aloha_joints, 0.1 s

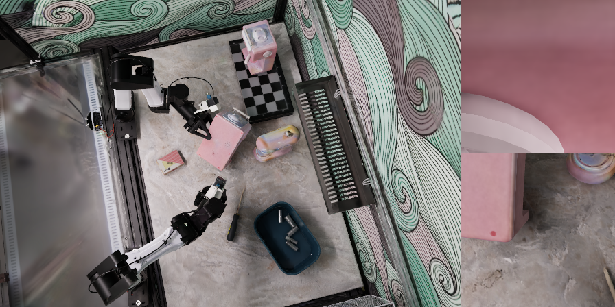R joints 30 90 50 -4 -21 -15, 325 -46 124, 40 64 -65, 82 -56 -5, 39. L joints -3 104 15 77 48 -43, 322 158 110, 61 -78 -13, -43 -46 77, 46. Camera 343 -236 1417, 3 23 -97, 99 -13 0
[-0.055, 1.822, 0.264, 1.350, 0.838, -0.743, 0.50, 0.518, 1.575, 0.866, -0.072, -0.369, -0.267, 0.43]

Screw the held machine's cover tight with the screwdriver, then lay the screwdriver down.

[-0.057, 1.807, 0.251, 1.324, 0.855, -0.728, 0.01, 0.374, 1.546, 0.771, 0.040, -0.555, -0.390, 0.44]
